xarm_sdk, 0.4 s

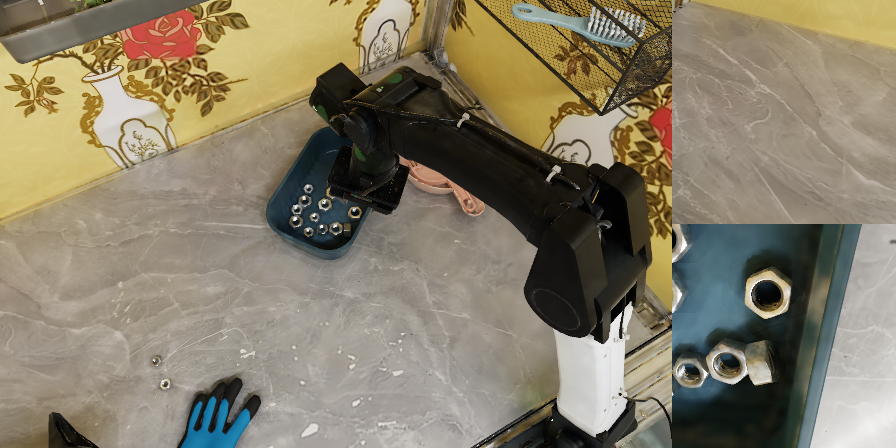R 424 -204 125, 11 5 -99, -72 -68 -11, 40. L 319 331 118, 96 17 -20, 20 -97 14, 90. Camera 124 -14 744, 41 -20 -89, -47 -88 -2
right.set_servo_cartesian([423.9, -204.0, 124.9, -173.4, -2.1, -46.9])
right.set_gripper_position(380)
left.set_servo_cartesian([318.8, 330.6, 117.9, 146.4, -75.8, 44.1])
left.set_gripper_position(850)

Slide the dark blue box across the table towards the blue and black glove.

right.set_servo_cartesian([430.1, -224.3, 129.9, -173.0, -0.1, -52.5])
right.set_gripper_position(388)
left.set_servo_cartesian([318.8, 330.7, 118.0, 146.5, -75.8, 44.0])
